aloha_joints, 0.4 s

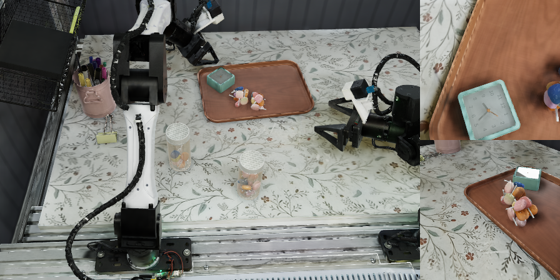R joints 12 79 14 46 -44 -13, 280 -121 119, 51 83 -21, 85 -53 -1, 90. L joints -5 132 121 -56 41 54, 515 152 134, 24 -66 -71, -93 -38 4, 82. Camera -399 182 861, 64 -3 -77, -4 -100 0
[-0.083, 2.304, 2.110, -0.981, 0.715, 0.935, 0.89, 0.211, 1.372, 0.247, 0.803, -0.777, -0.227, 0.97]

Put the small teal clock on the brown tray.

[-0.084, 2.293, 2.114, -0.965, 0.725, 0.940, 0.89, 0.211, 1.372, 0.247, 0.803, -0.777, -0.227, 0.97]
